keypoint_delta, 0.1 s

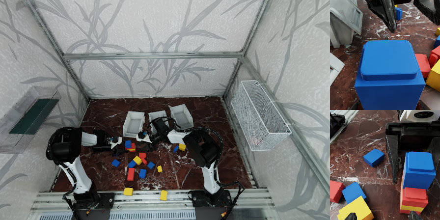R -154 795 364, -87 41 -26, -26 6 96, 50. L -243 845 387, 95 28 10, 11 0 -99, 50. Camera 886, -1 78 63, 100 1 0

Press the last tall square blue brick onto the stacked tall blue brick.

R510463488536533479512524481 L499492500500500496499500505
